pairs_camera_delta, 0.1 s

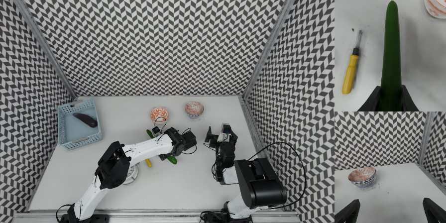R 262 92 893, 13 -70 70, 99 12 -7, 95. L -23 186 910, -32 17 93, 79 -49 36, 26. Camera 895, -1 -63 -78

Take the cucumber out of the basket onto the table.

R: position x=+0 y=+0 z=+0 | L: position x=+33 y=+22 z=+13 rotation rx=+1.0 ry=-0.4 rz=-1.0 grip=-26
